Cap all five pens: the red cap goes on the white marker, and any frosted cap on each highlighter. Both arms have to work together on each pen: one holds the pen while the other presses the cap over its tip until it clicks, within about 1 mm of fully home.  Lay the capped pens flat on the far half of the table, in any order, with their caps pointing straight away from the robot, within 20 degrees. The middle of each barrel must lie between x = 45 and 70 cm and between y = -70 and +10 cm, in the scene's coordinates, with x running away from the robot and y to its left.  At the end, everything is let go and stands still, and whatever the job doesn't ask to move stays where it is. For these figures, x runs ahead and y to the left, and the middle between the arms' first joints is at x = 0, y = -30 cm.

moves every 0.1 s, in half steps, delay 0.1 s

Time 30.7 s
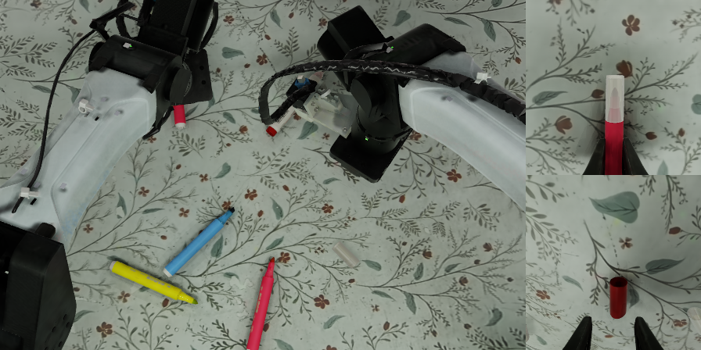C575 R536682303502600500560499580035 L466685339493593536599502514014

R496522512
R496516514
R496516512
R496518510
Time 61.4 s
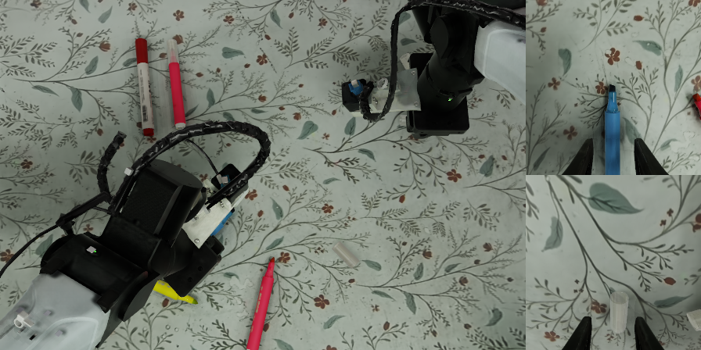C575 R556684320500600500505500600036 L482681283526593527569502428035

R503516509 L501530504
R502510510 L500524502
R502508510 L500522502
R503508509 L498520500
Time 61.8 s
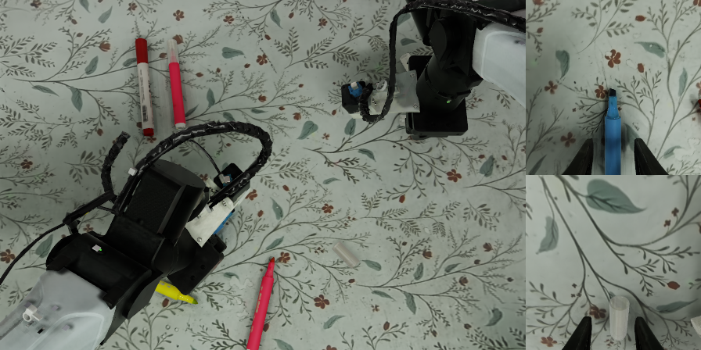C575 R556685320500600500505500600036 L482683284525593527570501428035

R503508509 L498512500
R501508508
R501506506
R499502504
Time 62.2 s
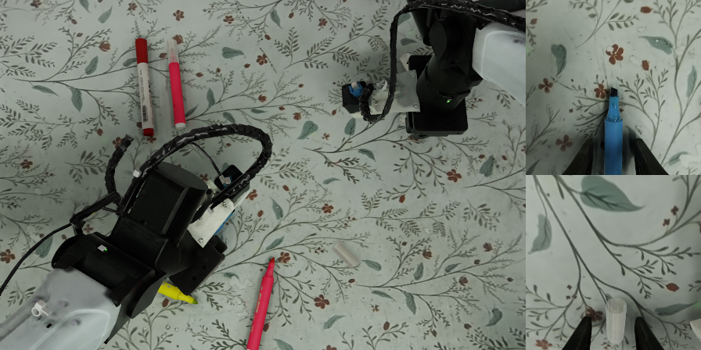C575 R556687321499600500504500600036 L482684284525593527571502429035

hold
hold
hold
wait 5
R500498500500500500464 L500500500498502500464
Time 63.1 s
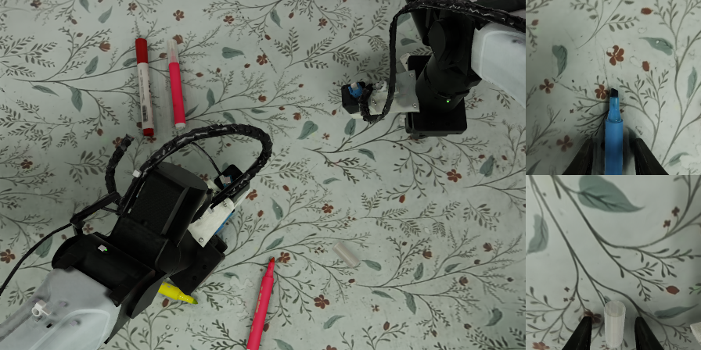C575 R556687321499600500504500600036 L482684284525593527571502429035

R500498502500500500464 L500500500498502500464
R500498502500500500485 L500500500500502500485
R500498502500500500487 L498500500500500500487
R500498502500500500487 L498500500500500500487
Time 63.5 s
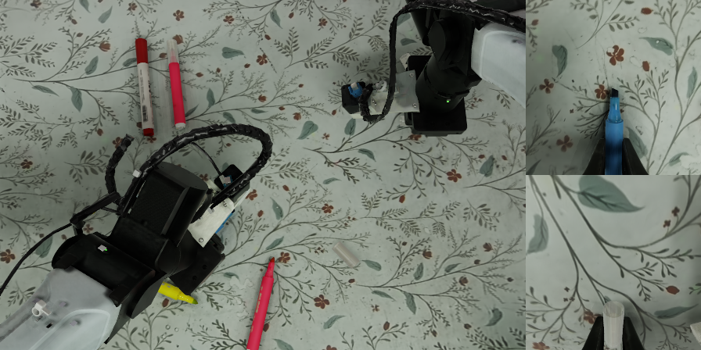C575 R556687321500600501504500600014 L482684284525593527571502429014

R500496502502500500487 L498500500500500500487
R498478502506496499490 L498490500
R494458501510490500490 L500478500498500500490
R477436503522480501490 L500458500495498495490
R461416502532472503490 L500436500491496491490
R443414499540464506490 L503420505490494484490
R435428500542462506490 L503410507489490480490
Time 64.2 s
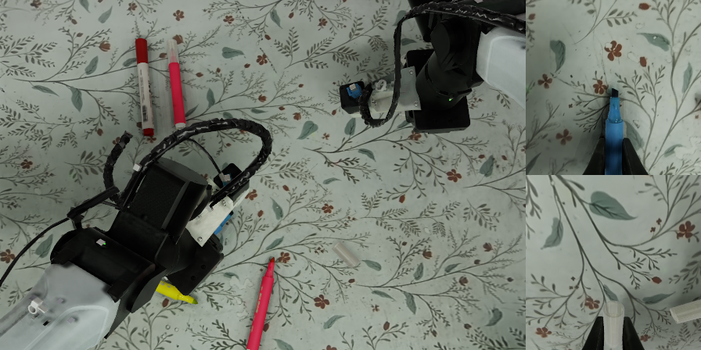C575 R552678322498599511493489599014 L481681283525594522571498430014

R435450502539462508490 L503416505487488478490
R436460506539462508490 L504428499485488477490
R432462510543462513490 L503440494483488477490
R429458513544462515490 L505444495484488475490
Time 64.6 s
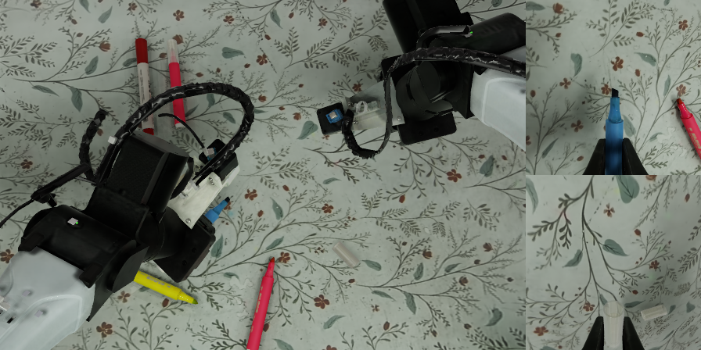C575 R543673320492597525475474593014 L480674285531593517574488434014

R423456516546462519490 L504444499486488474490
R418456518547462523490 L508442501486488474490
R412458517544462527490 L508442501488488474490
R411456514544460529490 L510444504488488472490
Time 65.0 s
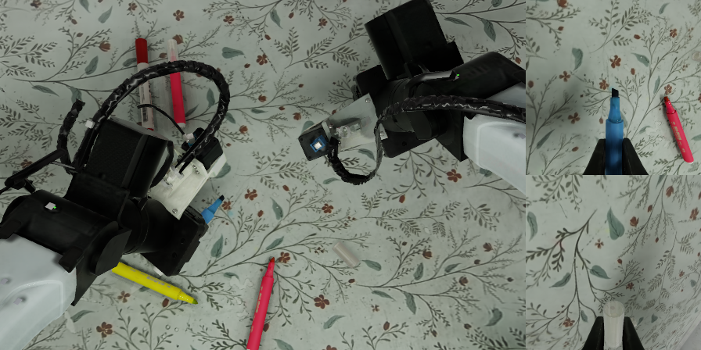C575 R533671320480591537461458582014 L480670285538592512577476441014

R406452516544460531490 L510448504488488472490
R405450512545460533490 L510448504488488472490
R403446509545460535490 L511446506490488472490
R402442505543458539490 L511448506490488472490
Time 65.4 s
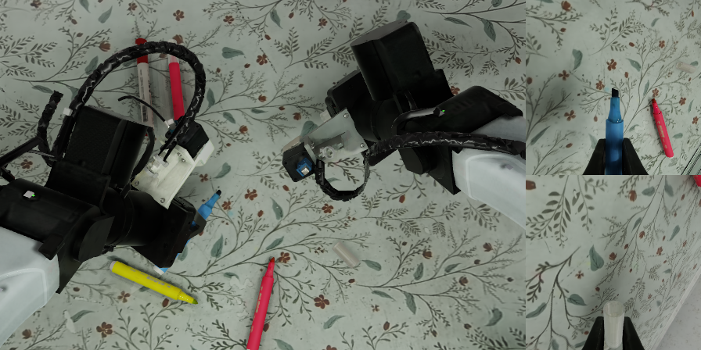C575 R522670321464582544453443567014 L479668285546588508577464448014

R402438503542458541490 L513450508488488472490
R401436499542458543490 L512450512488488470490
R402436491542458545490 L516452517488488470490
R401436485540458545490 L518456517488488470490
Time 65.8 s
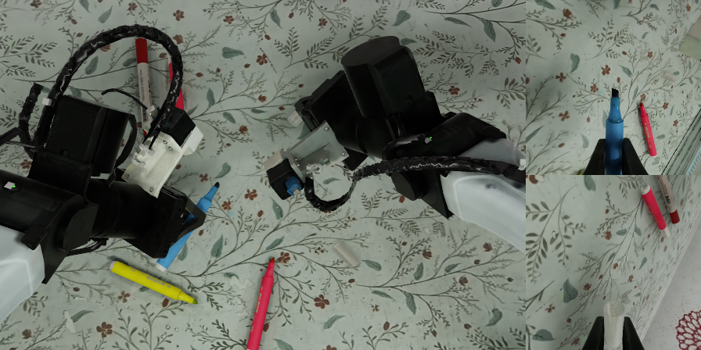C575 R510668320445570546451429550014 L479664287555584507576454455014

R425442488531468537490 L516466513492492476490
R434448482527472535490 L518472513491494480490
R443458477524474530490 L518474517495496481490
R448468472520476527490 L517474521495496483490
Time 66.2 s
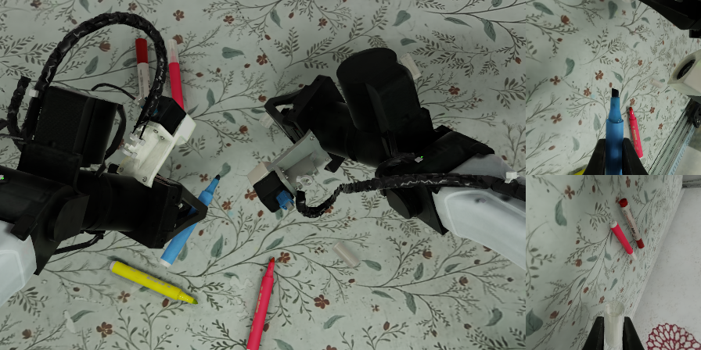C575 R502664318431557544455418537014 L480662288560580505575447460014

R452470470517480523490 L513476518497496483490
R462472474513488518490 L513476518498496486490
R467476475512492514490 L514478516500498488490
R473476476510494514490 L513478518502498488490
